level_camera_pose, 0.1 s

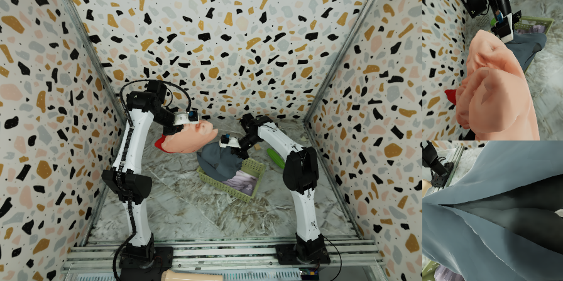R 83 740 504, -67 71 -23, -15 17 97, 5. L -102 566 529, 54 79 28, 0 33 -94, 12. Camera 875, 0 77 64, 100 0 0
R521685376433571477485517597005 L474641382554579528500533406012

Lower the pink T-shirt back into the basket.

R525681370447584488494511599000 L480641382554579528501533406000
